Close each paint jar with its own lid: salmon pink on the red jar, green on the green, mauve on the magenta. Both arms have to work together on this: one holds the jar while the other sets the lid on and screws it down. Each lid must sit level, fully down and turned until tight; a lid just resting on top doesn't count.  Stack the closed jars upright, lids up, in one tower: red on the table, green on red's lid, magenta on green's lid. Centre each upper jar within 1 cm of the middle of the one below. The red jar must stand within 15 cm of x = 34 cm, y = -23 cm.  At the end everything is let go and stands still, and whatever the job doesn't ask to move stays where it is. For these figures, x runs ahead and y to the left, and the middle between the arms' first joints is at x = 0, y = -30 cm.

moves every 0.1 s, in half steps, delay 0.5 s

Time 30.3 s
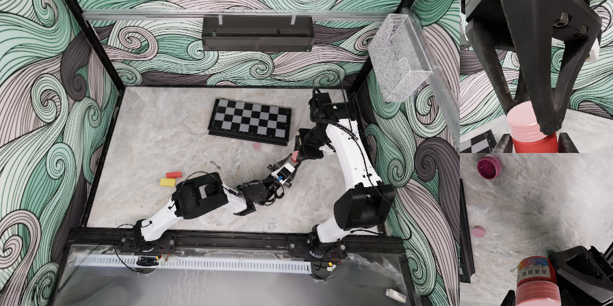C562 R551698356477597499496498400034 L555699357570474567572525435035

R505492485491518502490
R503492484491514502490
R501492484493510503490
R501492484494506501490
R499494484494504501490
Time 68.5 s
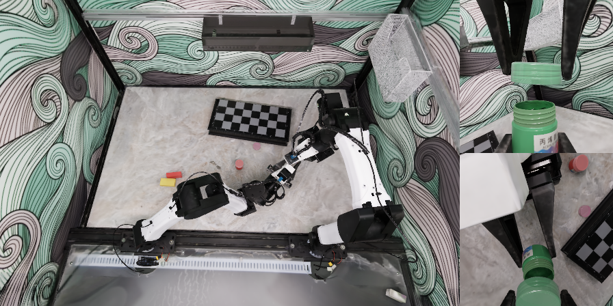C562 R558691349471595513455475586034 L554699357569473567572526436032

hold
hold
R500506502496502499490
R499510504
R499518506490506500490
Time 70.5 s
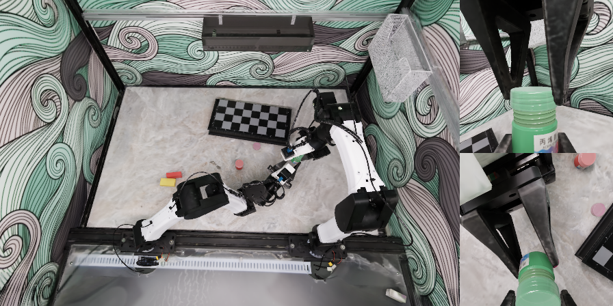C562 R557697351471596504464485592034 L555701357570475567572526435032

R496516499494500499490 L500494500
R498510500 L500494500
R500506500 L500496500
R500506500 L500496500
R500506500 L500496500
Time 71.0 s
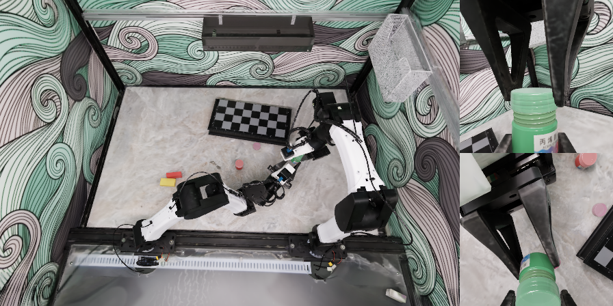C562 R557697350471596503465487593034 L555701357570475567572526435032

R500504500 L500494500
L500494500
L500492498
L500492498
R500502498496510499490 L500492498
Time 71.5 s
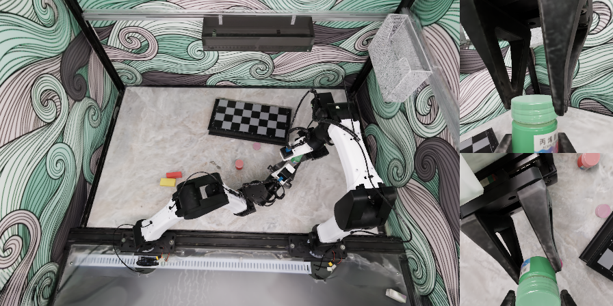C562 R557698350471596501465488593034 L555701357570475567572526435032

R500502498494520501490 L500494500
R500502498486546499490 L500492498
R500502498480568500490 L500492498
R500500498471602500490 L500494500
R500500498463628501490 L500494500
R502500498457650502490 L500496500502500498507
R502500498455662501490 L500496500
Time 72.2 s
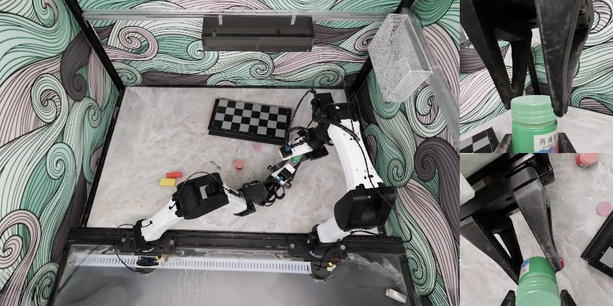C562 R557698350471596501471490595034 L555701357570475567572526435032

R500498498453668501490 L500496500
R500498498451672500490 L500494500
R500498498451674502490 L500494500
R500496498451674502490 L500496500
R500496498453674503490 L500496500
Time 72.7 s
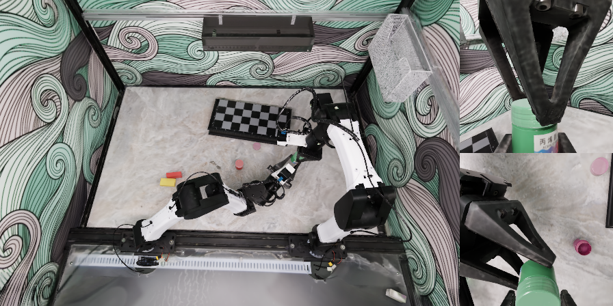C562 R555698349472596503535507594034 L555701357570475567572526435032

R500494498453676503490 L498494500
R500494500453678503490 L498496500
R500494500453678503490 L498496502
R502494502456662504490
R503494505463648503490
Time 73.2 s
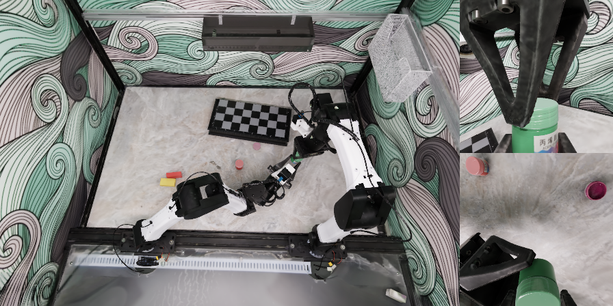C562 R552698350476597504596523517034 L555701357570475567571526435033

R503494505471616502490
R503494505479590502490
R503494505487562502490
R505494505492540500490
R505494505496526501490
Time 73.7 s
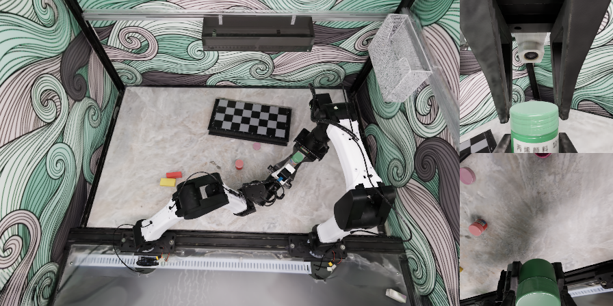C562 R550697352477597501574518435034 L555700357570474566571525435033

R505494503498518502490
R505494503500514502490
R505494503500514500490
R504494503500510500490
R504494503500508500490
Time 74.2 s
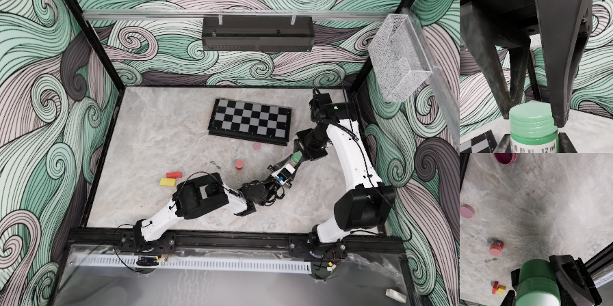C562 R551697353477597499535507407034 L555700357570474567572526435033

R504494503
R504494503
R502494502
R502496502
L500504500
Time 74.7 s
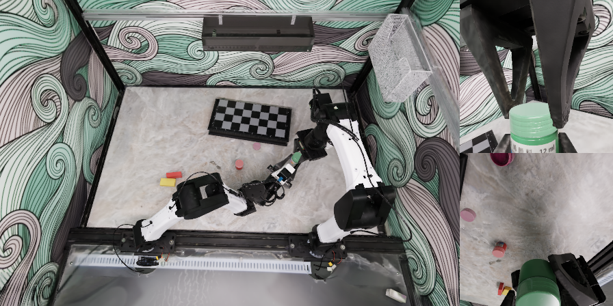C562 R551697354477597499530506405034 L555700357570474567572526435033

L500504500
L500506500
L500504500
L500506500498500502520
L500506500498500502520
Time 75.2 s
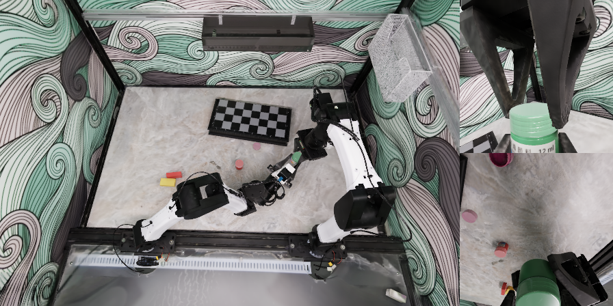C562 R551697354477597499528506404034 L555699357569473567572526436033

L502512500497500504512
L506530501494500511500
L506532501493500513500
L506532501493500513500
L503532496493500513481
L498530491493500513481
L484524478494500511500
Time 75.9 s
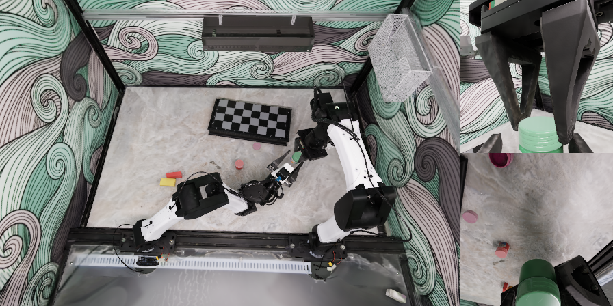C562 R551697354477597499527506404034 L554695357568468566574523436052

L471512470496500509511
L452496497496492507519
L435478532498484502514
L412472595500470498505
L393478646500460498500
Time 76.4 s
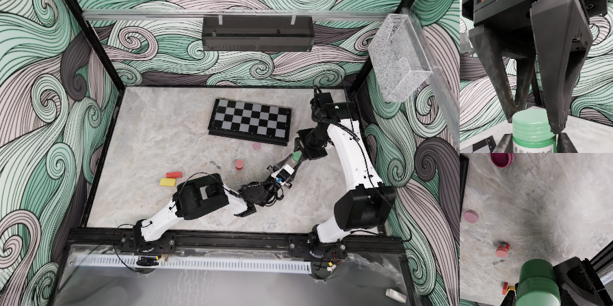C562 R551697354477597500527506404034 L554698355569470567573525436034

L376488671500454500500
R501500494 L366488669500452502500
R488504498498494498490 L362488650500456502500
R473508503499490496490 L363486636500458502500
R436518514502476492490 L355490626500458502500
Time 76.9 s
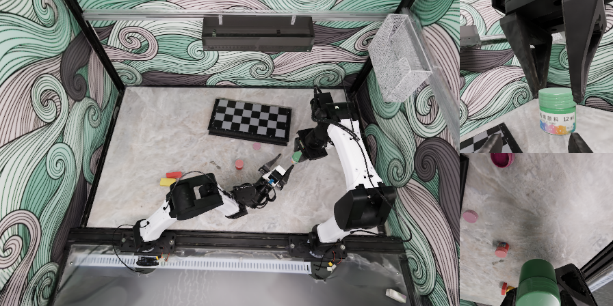C562 R551697354477597500528507404034 L544699359566475571575526440052

R407528526503466486490 L347492623500458502500
R376542541506456481490 L337494610500458502500
R359550552509452477490 L331492603500458502500
R350560556511448474490 L338492584500460502500
R352566558513448474490 L347488570500464502500
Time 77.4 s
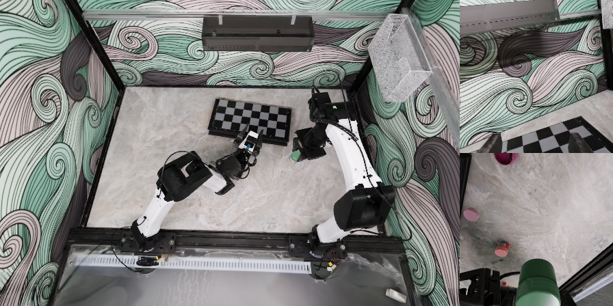C562 R549697354477597499531507405034 L516698393539475588591526467052

R375570553513452474490 L372488550500470502500
R399570545513456476490 L391486537500474502500
R441560531510468480490 L422488523500482502500
R469548520509476485490 L444490513500488502500
R495528513506486489490 L468492506500492502500
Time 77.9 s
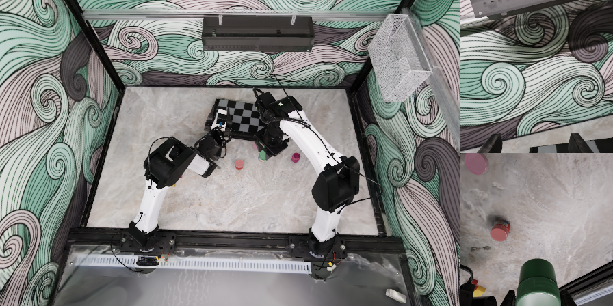C562 R519706360490599494564502423034 L482699416512476596596526494052

R502512513507492493490 L479492502
R502510509505496495490 L486490499
R501510506503498495490 L486490499
R501510504 L486490499
R501510504 L486490499
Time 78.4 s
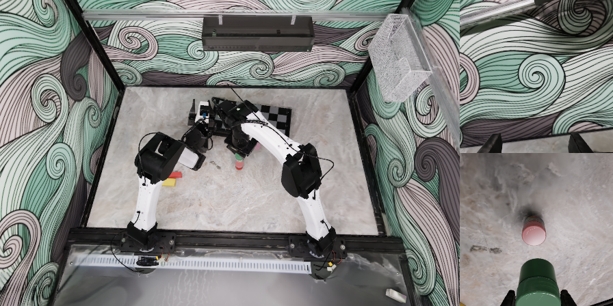C562 R501719365501600498581498441034 L465699423499475597596526508052

R500508502 L488492500
R498506502 L492496500
L496502501
L500506502
L500506502
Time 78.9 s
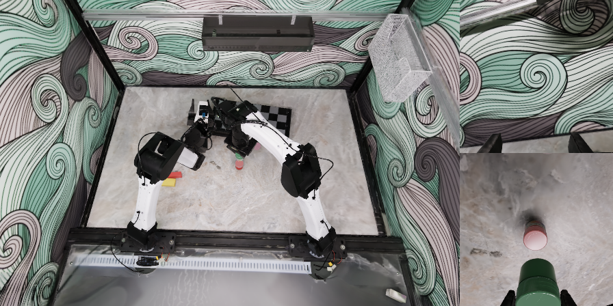C562 R501719366502600499582498443034 L464698423498475597596527508052

L500506502
L502506502
L502506500
L502504500
L502504500
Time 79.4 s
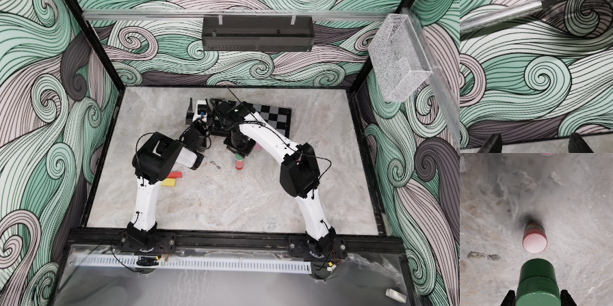C562 R501720366504600500582497443034 L463697423497475597596527510052

hold
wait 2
R500506500
R500512502
R498530502502500502490
R498546502
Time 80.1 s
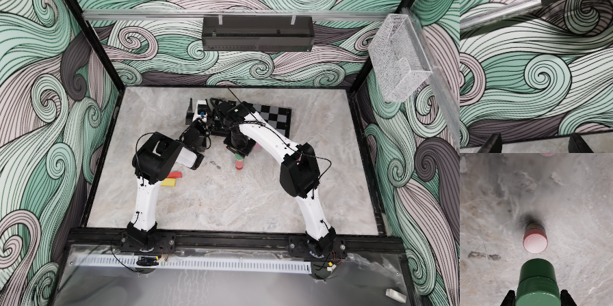C562 R501720366504600500582497443034 L462697423497475597596527510052

R500556498
R498548502
R498536502
R498526500
R500518500
R501514496
R503512495
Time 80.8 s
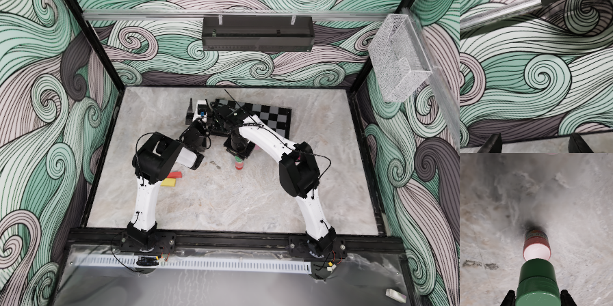C562 R501727366504600500582497443034 L463697423497475597596527510052

R506512491
R506512491
R506510491
R506510491
R506508491
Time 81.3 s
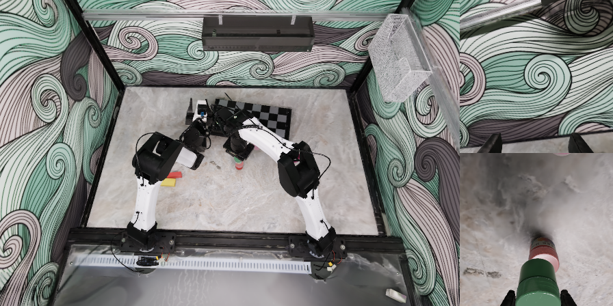C562 R500730368502600502582499443034 L463697423497475597596527510052

R504504493
hold
R498496500
R498496500
R498496500
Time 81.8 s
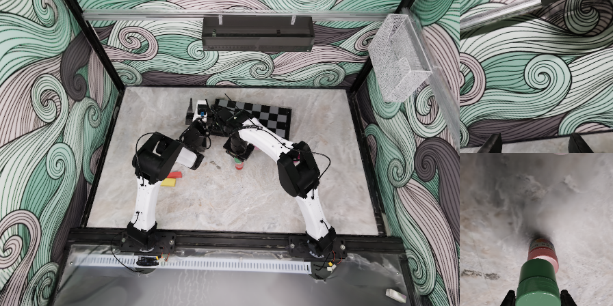C562 R500731367503600502582499443034 L463697423497475597596527510052

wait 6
R500502500
R500506500
R500506500500500500519
R500506498498500500519
R502504498498500500518
R502504498
R502504498
R502504498
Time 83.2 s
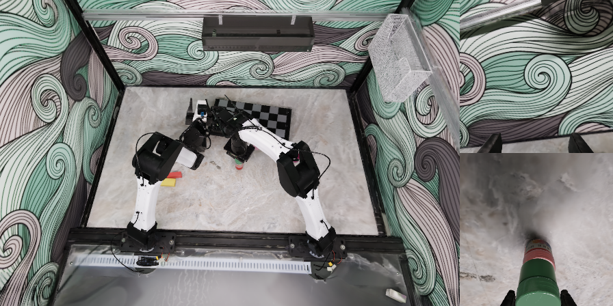C562 R500732367503600501582498443034 L463697423497475597596527510052

R502498498
R502492498
R502474498
R502456498
R522432504
R544420505
R603436506498498498500
R654450516
R688472521502496500500
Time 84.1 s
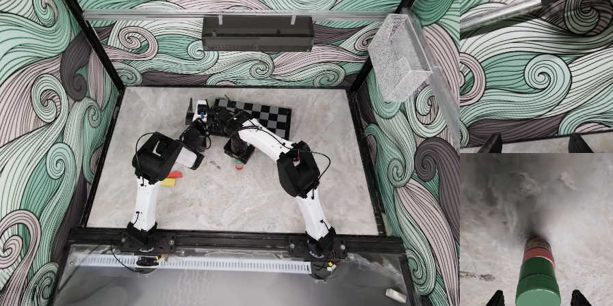C562 R500731366503600500582498443052 L462697423497475597596527510052

R689492525504492501500
R674514528506486501500
R663526532508484502500
R638532534510482502500
R618534532510484502500
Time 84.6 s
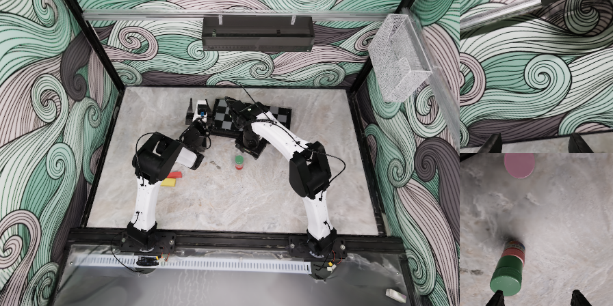C562 R511723367504600499582496443052 L462697423497475597596527510052

R574530527512484500500
R544526523512486500500
R519512518511488498500
R513500519509492498500
R509494514509494498500
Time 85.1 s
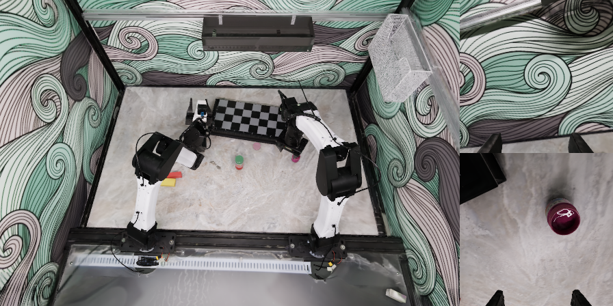C562 R551728370503600495581495441052 L462697423497475597596527510052

R510494510507496497500
R511494508
R511494506
R511494506
R509494504
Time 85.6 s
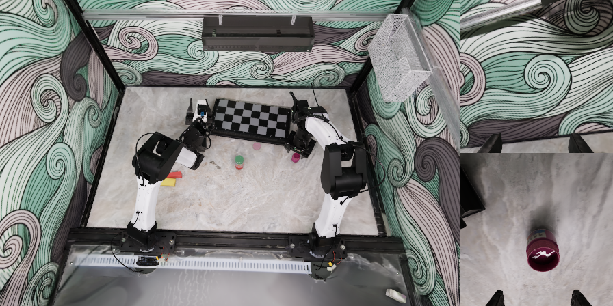C562 R557733372502600498584497446052 L462697423497475597596527510052

R506494501
R504494501
hold
hold
hold
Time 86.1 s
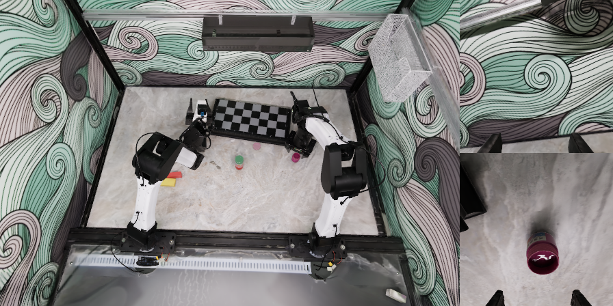C562 R558733372503600499585497448052 L462697423497475597596527510052

hold
R500504502
R502506502
R507514507
R510522512
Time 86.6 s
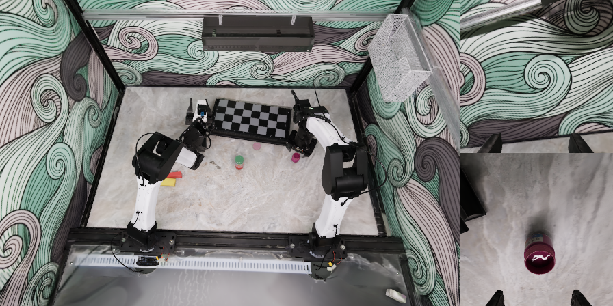C562 R559732373503600500585497447052 L462697423497475597596527510052

R508546510
R505570505
R500574500494500501496
R499564504
R498544508
R498532508
R498528502
R498526500
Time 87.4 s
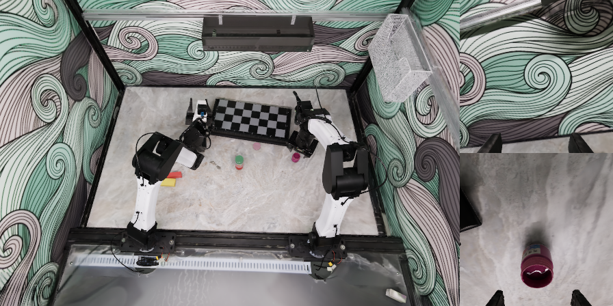C562 R560736373503600501585498447051 L462697423497475597596527510052

R499526496494500501500
R499524496494500501500
R499524496492500500500
R499520496494500501500
R498512498
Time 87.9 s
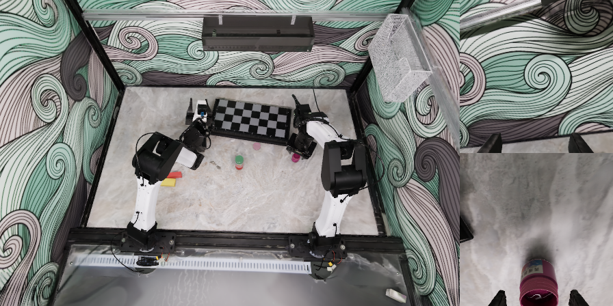C562 R560740375503600503585499447049 L462697423497475597596527510052

hold
hold
hold
hold
R498498500500500500460
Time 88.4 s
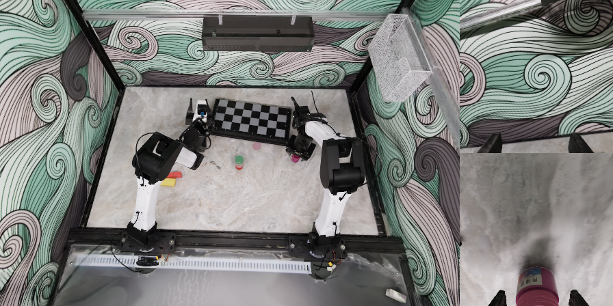C562 R561743374503600500585497447049 L462697423497475597596527510052

R498498500500500500460
R498498500500500500469
R498498502500500500469
R498498502500500500469
hold
hold
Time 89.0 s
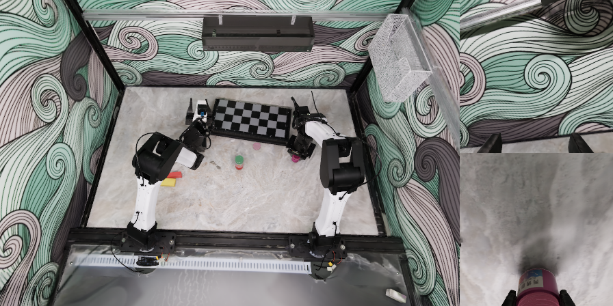C562 R561744374503600500585497447032 L462697423497475597596527510052

R497490504 L511500496500504500500
R499482504 L522500492
R499458504 L551500482500512500500
R500436502 L577500471500518500500
R494394491505470505490 L612500451500526500500
R490360478510440510490 L633500439500532500500
R481338451517398518490 L649500419500536500500
R472336433520368520490 L655500406500538500500
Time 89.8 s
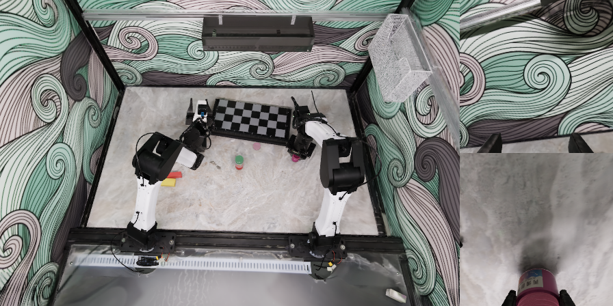C562 R561743374503600500585497447032 L464697422498475597596527509052

R465360409520352522490 L654500392500540500500
R457382398518346522490 L649500385500540500500
R457410400514360521490 L639500377500540500500
R456428404513376519490 L632500371500540500500
R462450423509404516490 L621500361500540500500
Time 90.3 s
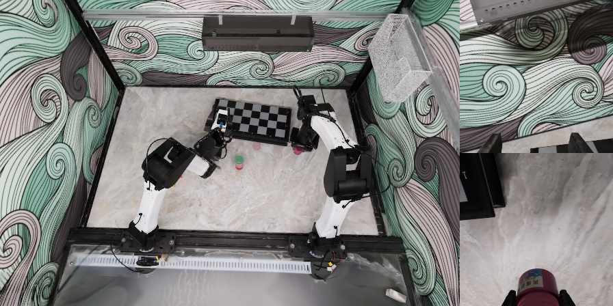C562 R559723372498600507597504474032 L490697411518475595596527489052

R469464441507428514490 L616500356500540500500
R475478460504454511490 L602500357500538500500
R481486472502472509490 L589498363500536500500
R485488481503484507490 L568498385500528500500
R487488483501490506490 L552498402500524500500
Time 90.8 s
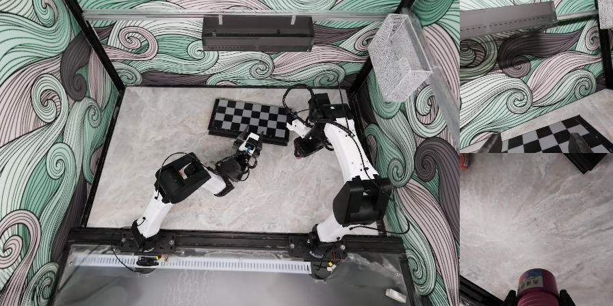C562 R556704355480598508584513553032 L522697385545475586588527462052

R487488483501494506490 L534498431500516500500
R487488483501496506490 L523498454500512500500
R489490485501496504490 L511498478
R492496490 L506498491
R497502495 L503498496
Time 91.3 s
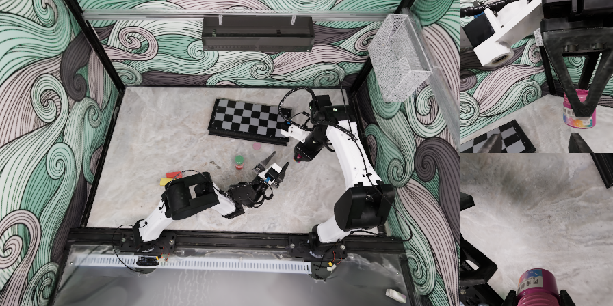C562 R555701351476597505569513571032 L543697355566475571575528440052

R500504498
hold
hold
hold
hold
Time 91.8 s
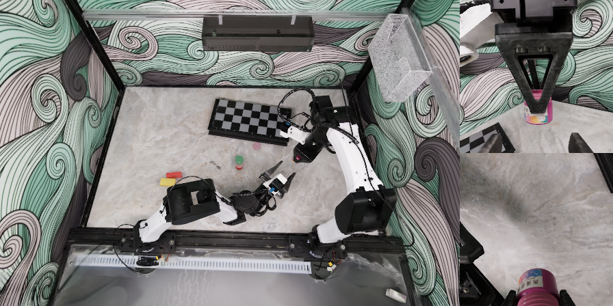C562 R553700349474596506567514573032 L547698347570475567572528436052

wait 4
L505500503
L511500508
L521504516499500496500
L533504527
L537514538
L536530544498498502500
L531536541497498504495
L528534534499500504495
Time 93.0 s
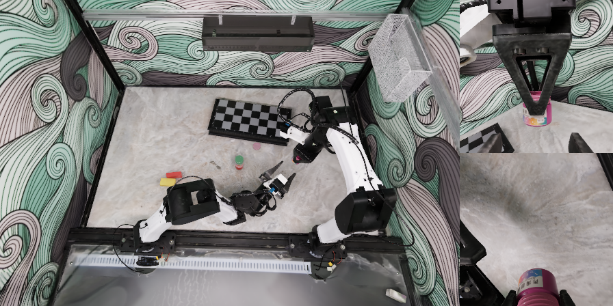C562 R553700348473596505567515573032 L547697347570475567571528435052

L522528525
L516524520
L511522516
L508522512
L506522511
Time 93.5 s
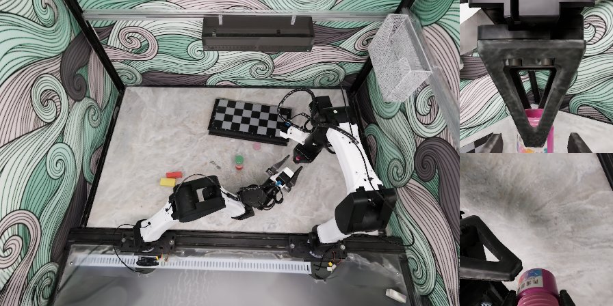C562 R553700348473596505567515573032 L553696353569472567572525436049

L506524511
L506522511
L506522511
L502520511
L501512506
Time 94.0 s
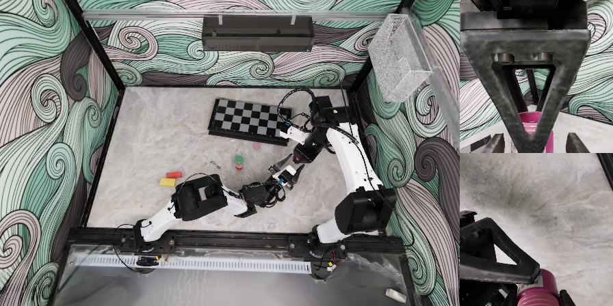C562 R553700348473596505567515573032 L555697354570472566572526435048

hold
hold
hold
hold
hold
L500500500500500500460
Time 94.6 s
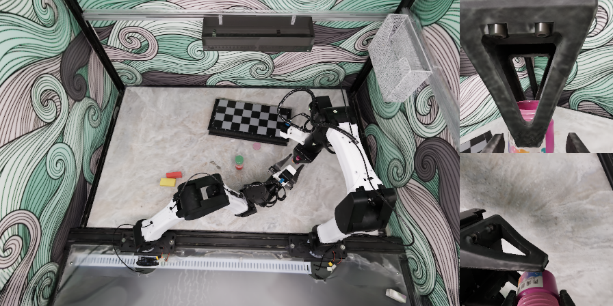C562 R553700348473596505567515573032 L556700356570474567572526435048

L500500500500500500460
L500500498500500500469
L500500498500500500469
L500500498500500500469
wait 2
R498500500500500502521
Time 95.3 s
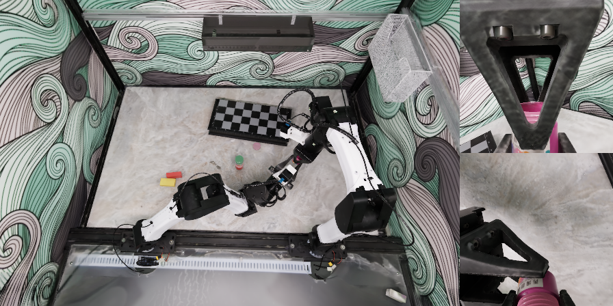C562 R553700348474596505567515573032 L556699356569473567572526436032

R498500502500500502521
R498500500500500502519
hold
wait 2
R500494500
R502488500
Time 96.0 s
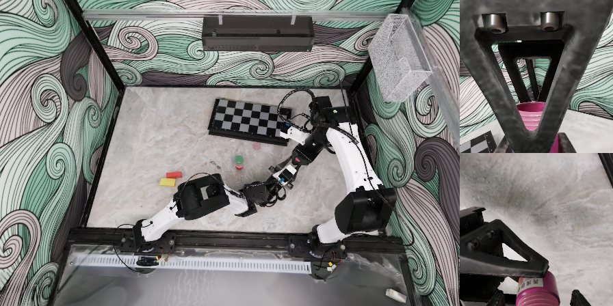C562 R553700348474596505567515573052 L556700356569473567572526436032

R506476501 L494500511500498500490
R508466502 L489500524500494500490
R510462502 L473500554500488500490
R510466500 L455500585500482500490
R507476497 L429498622500472500490
R504484499 L412498644500468500490
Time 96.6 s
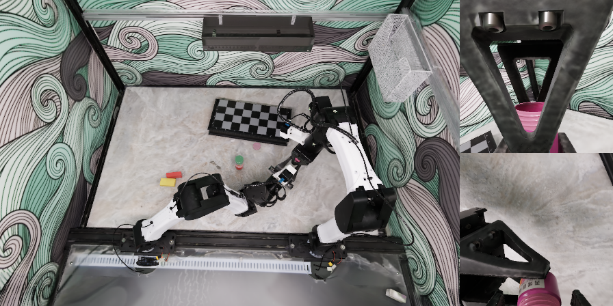C562 R553700348473596504567516573052 L556700356569473567572526436032

R492498509498508498500 L395498650500464500490
R482508519499516496500 L384498652500464500490
R457530544498538491500 L375498644500464500490
R434550564495554485500 L369498637500464500490
R413578587494576478500 L362498628500464500490
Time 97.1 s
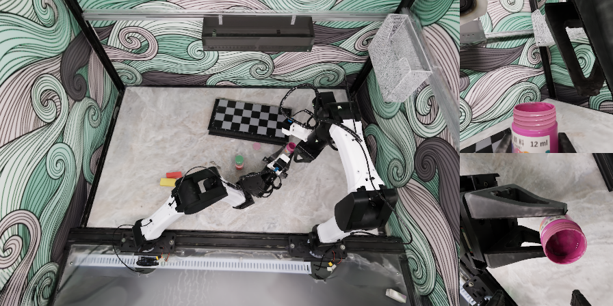C562 R554695348473596505567515573052 L548700370562473574578526444032

R406598604493594474500 L358498621500464500490
R406604616497608473500 L354498608500464500490
R406602624502614472500 L354496599500466500490
R420594615505608473500 L370496578500470500490
R433590601505602474500 L387496563500476500490
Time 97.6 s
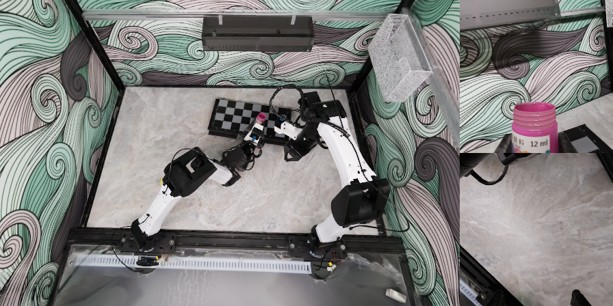C562 R545701352477597501577518562052 L521700402540474588591526467032

R462568570508580479500 L423496540500484500490
R484548548508562481500 L448496524500488500490
R500518531511540486500 L475494511
R501498527512524490500 L489494504
R502492523512512492500 L493494503
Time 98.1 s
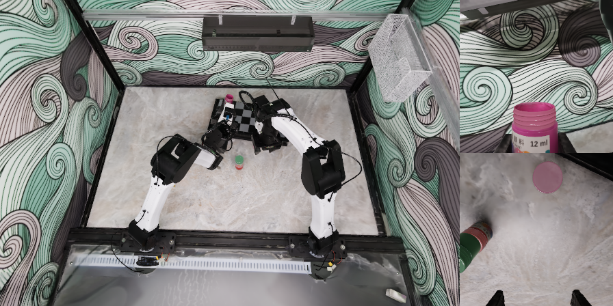C562 R523726370494600497599507510052 L490700424517474595596526490032

R502492521511506494500 L493494503
R500492520511504494500 L493492503
R500492520511502494500 L493492503
R501492516509502494500 L493492503
R502494513507500495500 L494492501
